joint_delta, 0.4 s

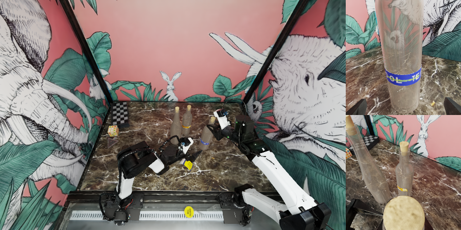R joints 18 58 54 -22 -20 -7, 307 -149 282, 71 57 -41, 61 -79 -4, 32. L joints -52 111 34 77 7 0, 261 -83 137, 49 -87 0, -87 -49 1, 90. Camera -130 60 881, 64 -1 -77, 0 -100 2

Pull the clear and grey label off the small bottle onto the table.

R498485503516478487468 L505508501548513499499
